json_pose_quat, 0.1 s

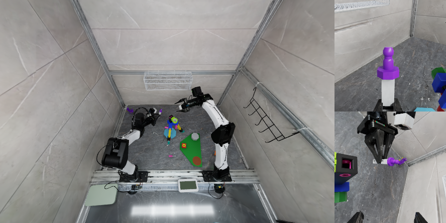R 427 -21 313, 4 90 -44, 67 30 68, 60. L 413 133 228, 66 -74 -16, -75 -66 -5, 12. Camera -122 65 910, 65 -1 -76, -1 -100 0
{"right": {"position": [0.427, -0.021, 0.313], "rotation": [0.173, -0.312, -0.788, -0.502], "gripper": 0.060}, "left": {"position": [0.413, 0.133, 0.228], "rotation": [0.251, 0.686, -0.329, 0.599], "gripper": 0.012}}

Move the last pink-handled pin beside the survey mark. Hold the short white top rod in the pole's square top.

{"right": {"gripper": 0.061}, "left": {"position": [0.422, 0.109, 0.243], "rotation": [0.233, 0.601, -0.414, 0.643], "gripper": 0.000}}
